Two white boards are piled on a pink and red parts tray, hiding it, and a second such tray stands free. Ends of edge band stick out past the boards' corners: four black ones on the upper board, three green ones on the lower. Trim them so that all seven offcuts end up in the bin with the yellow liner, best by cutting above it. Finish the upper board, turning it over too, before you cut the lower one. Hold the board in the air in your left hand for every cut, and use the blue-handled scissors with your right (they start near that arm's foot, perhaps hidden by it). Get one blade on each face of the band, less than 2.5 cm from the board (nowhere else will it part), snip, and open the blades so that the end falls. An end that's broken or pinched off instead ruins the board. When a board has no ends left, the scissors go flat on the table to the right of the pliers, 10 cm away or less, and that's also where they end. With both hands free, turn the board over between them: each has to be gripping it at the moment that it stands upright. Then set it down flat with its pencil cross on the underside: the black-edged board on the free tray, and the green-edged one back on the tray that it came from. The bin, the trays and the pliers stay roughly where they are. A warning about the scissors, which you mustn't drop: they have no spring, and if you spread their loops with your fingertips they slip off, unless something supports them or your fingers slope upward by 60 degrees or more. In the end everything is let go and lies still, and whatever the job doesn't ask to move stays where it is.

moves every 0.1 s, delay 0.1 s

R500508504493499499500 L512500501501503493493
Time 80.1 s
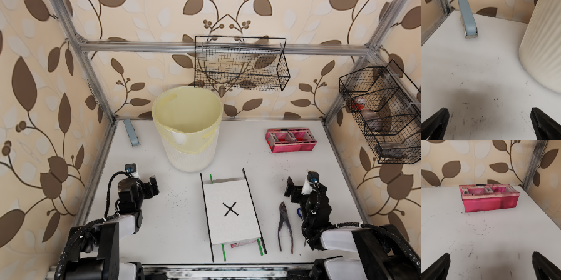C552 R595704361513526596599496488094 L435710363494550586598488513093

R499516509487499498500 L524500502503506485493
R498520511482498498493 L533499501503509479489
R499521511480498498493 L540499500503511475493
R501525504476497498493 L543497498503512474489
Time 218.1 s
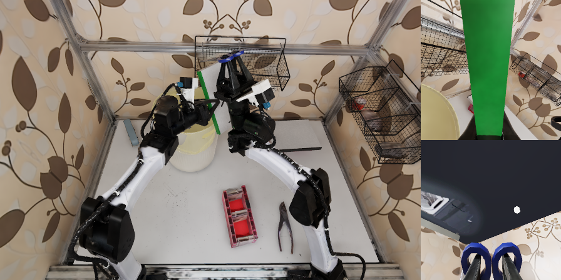C552 R513576374477406524576498565022 L507629392576501566559454433016

R499502501499500499495
R501499499499500500495
R502497498500500500506
R501497499
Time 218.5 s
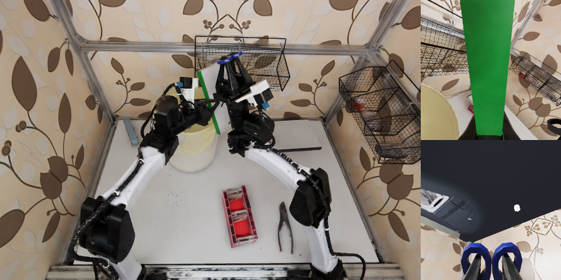C552 R513577374476406525576498565022 L507629392576501566559454433016

R500499500
R499501501
R499501501
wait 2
R513498505495503496500
R528495509491506493500
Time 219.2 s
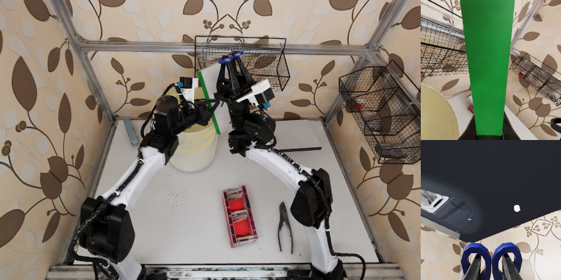C552 R513577374475407526576498565022 L507629392576501566559454433016

R535492509490508492500
R546490506491510493500
R546498505489510492500
R538508508488509491500
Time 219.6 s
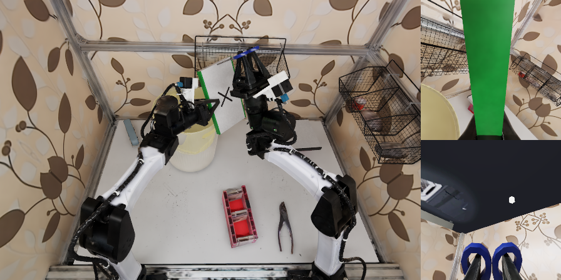C552 R524574375470412538580498560022 L507629392576501566559454433016

R536515508487509492500
R535520507486508492500
R536525505485509491500
R537526501486509492500
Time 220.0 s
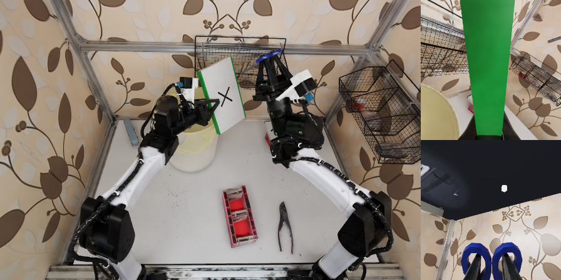C552 R537577375467422552585498552022 L507629392576501566559454433016

R537527498487508493500
R535530498488508493500
R524524502491506495500
R521528504490506495500
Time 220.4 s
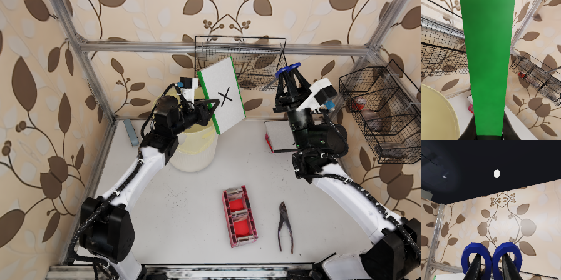C552 R550585373467432565590499544022 L507629392576501566559454433016

R520533505488505495500
R525540505486507494500
R526539504486507494500 L501500494500502500490
R524539504486507494500 L502500488500504501490
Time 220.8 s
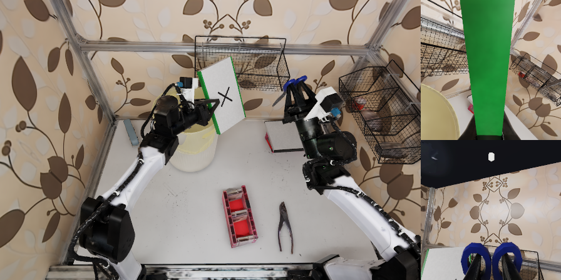C552 R557595373467444576592499539022 L507629392576501565559454433016

R522540506486506494500 L503499483500506501490
R520543508485506495500 L504499478499507502490
R519545509484506495500 L503499473499507502490
R518543508484505495500 L503501471498507503490
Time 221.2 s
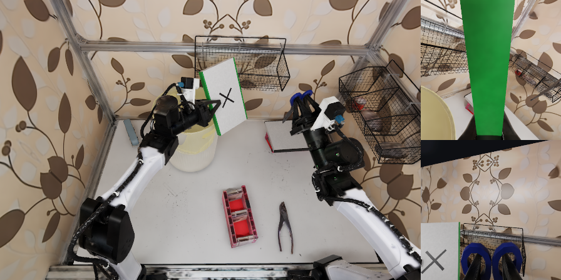C552 R564608373470459586594499533022 L509628389578501562556455430016

R519542508484506495500 L502504471498507503490
R519542508484506495500 L503509473496507503490
R517540507485505496500 L502513475495506503490
R517542507485505496500 L502515475495506504490
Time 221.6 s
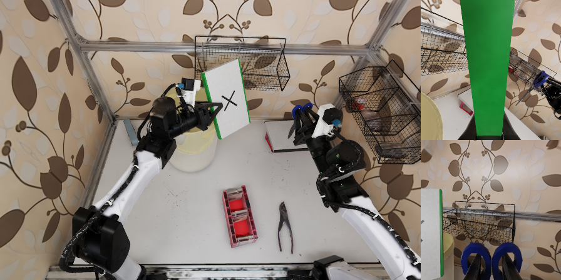C552 R570621374473478594596500527022 L510624382582500557551457426016

R518543507484505496500 L502515474495507504490
R516538506486505496500 L501513475495506503490
R516538504485505497500 L501512474495507503490
R516539503484505497500 L502513473495507503490
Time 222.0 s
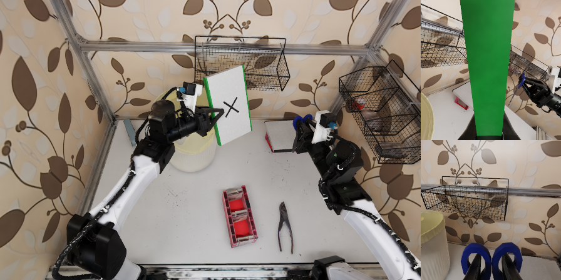C552 R575635375477497597597500523022 L511625376585502552548457423016

R516535502486504497500 L501513475495507503490
R518536501485505497500 L501515474495507504490
R518539499484505497500 L501515474495507504490
R516534498486504498500 L501516476495506504490
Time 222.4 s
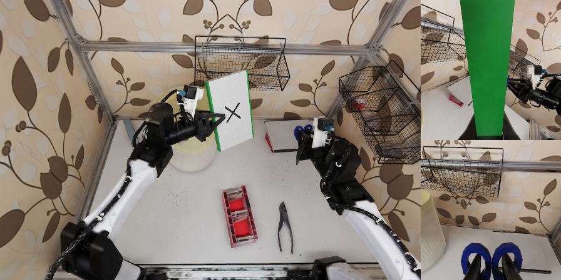C552 R580647375482516597598501518022 L511624370588503547543457421016

R516535495485504498500 L501517474494507503490
R517537493484504498500 L501517473494507503490
R515532493486504498500 L500517476494507503490
R515535491485504498500 L500517475494507503490
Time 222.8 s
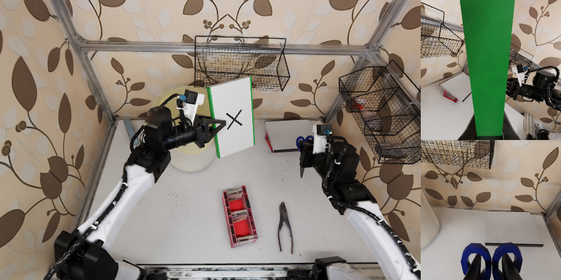C552 R585659372487534593599501513022 L512624364591504542539458418016

R515536489484504498500 L500517474494507504490
R515533490486504499500 L500518476494506504490
R516534488485504499500 L500518474494507504490
R515536486484504499500 L499519474494507503490
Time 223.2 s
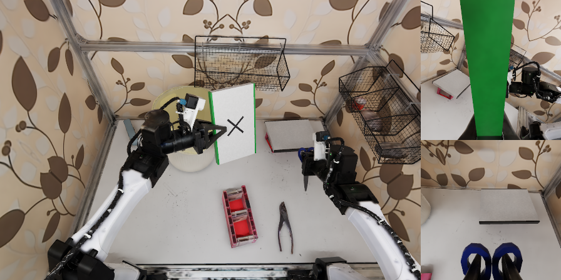C552 R589670367492551586600501509022 L512624358593505536535458416016

R513532488485504499500 L499521476493507503490
R512535486484503499500 L500520475493507504490
R512538484483504500500 L500520474493508504490
R512537486484504500500 L499520476493507504490
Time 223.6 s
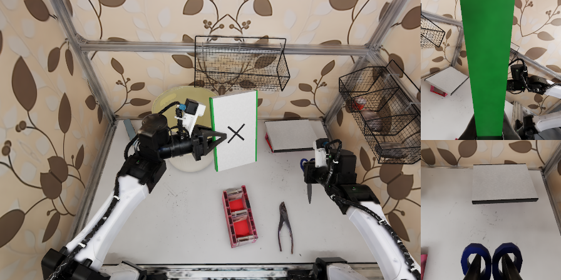C552 R593679361496565576600501505022 L512624352595505531530458414016

R510540485482504500500 L499521475493507503490
R510541484481504500500 L499521474493507503490
R509537486483503501500 L499522477493507503490
R508540486483504501500 L499521476493507504490
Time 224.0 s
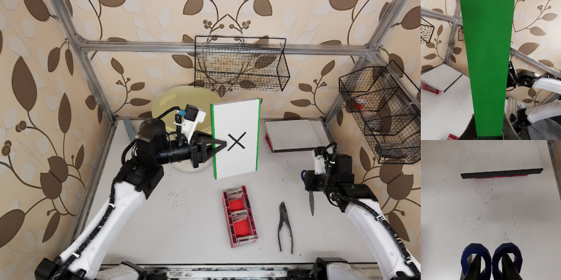C552 R595690355498578563600501501022 L512624345597506525526458413016

R506542486483504501500 L498521476493507504490
R505542488484503501500 L498522477492507504490
R504544488483503502500 L498523476492508504490
R504544489483504502500 L498523476492508504490
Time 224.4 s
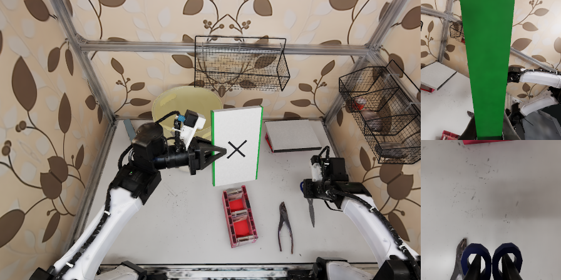C552 R597702349500588547600501498022 L512624339598506520521459411016

R503544489484504502500 L498524476492507504490
R502544486483503502500 L498524475491507504490
R502540485485503501500 L498523477492507503490
R502535486487503501500 L498523480492507503490
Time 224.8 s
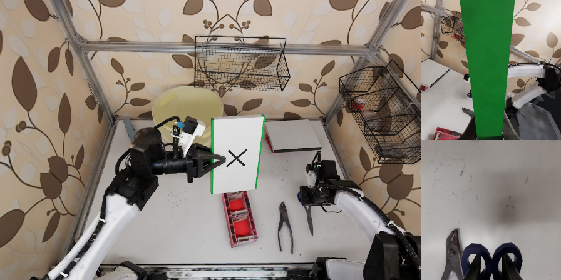C552 R597716344500596528600502496022 L511625332599507514516459410016

R502530488489503501500 L499523483491506504490
R502520494493503501500 L499522488491505504490
R502516498496502501500 L499522485491505504490
R502514501 L498522483492505504490
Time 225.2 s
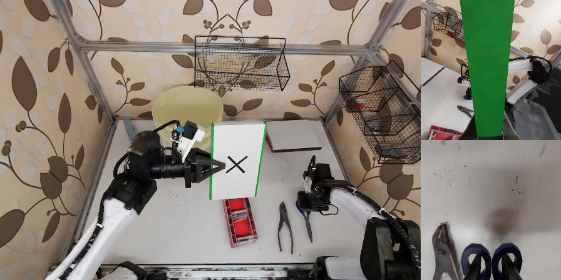C552 R597722340500598519600502494022 L511626330599507511513459410016

R502514501 L498522481492506503490
R502514503 L498522482492506503490
R502512504 L498523487491505504490
R502513504 L499522491491504504490
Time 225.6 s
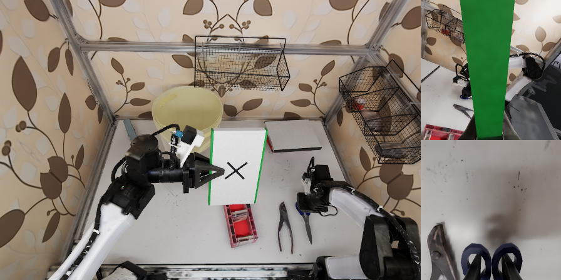C552 R597724340500598518600501494022 L511626325600507507509459409016

R502514503 L500522494491503504490
R502516503 L500521495491502504490
R502514503 L500521495491502504490
R502511504 L499521496491502504490
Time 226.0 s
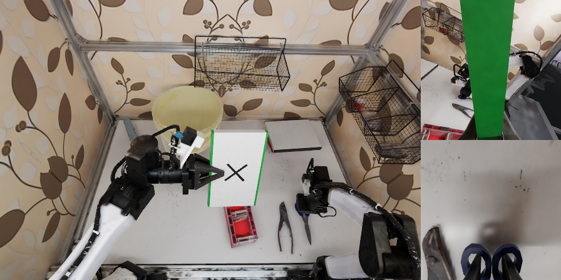C552 R597726339500598518600501494022 L511626325600507506508459409016

R502508504 L499518496492502503490
R502508504 L499512497495501502490
R502508503 L499506498
R501508502
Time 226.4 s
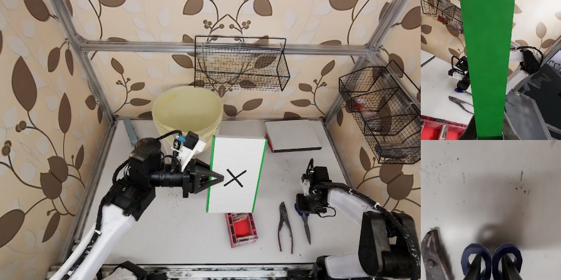C552 R597727340500598518600501494022 L511631324599511504509453412016

R501506501
R500503502
R500501502
hold
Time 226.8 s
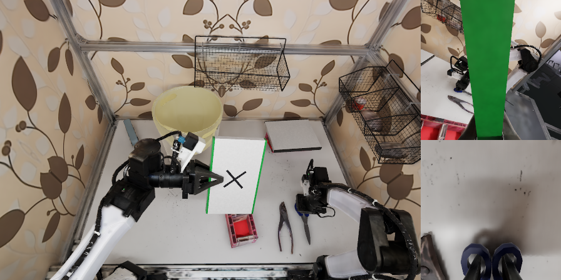C552 R598728340500598518600501493022 L510631323599511504508452412016

hold
hold
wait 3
R499500500500500500514
R499500500500500500506
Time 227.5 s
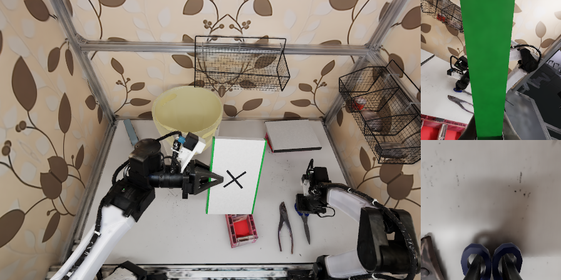C552 R598729340500598518600501493024 L510632323599511504508452412016

R499500500500500500506
hold
hold
hold
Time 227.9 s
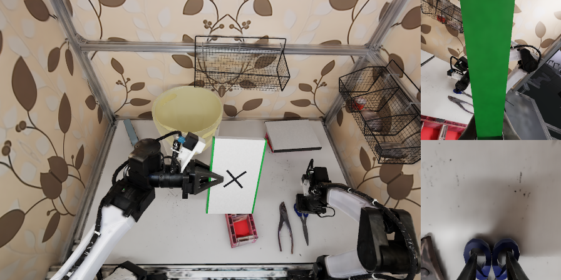C552 R598729340500598518600502493032 L510631323599510504508453412016

R498476501
R497452503501499501500
R487438507506493504500
R476436509511486508500
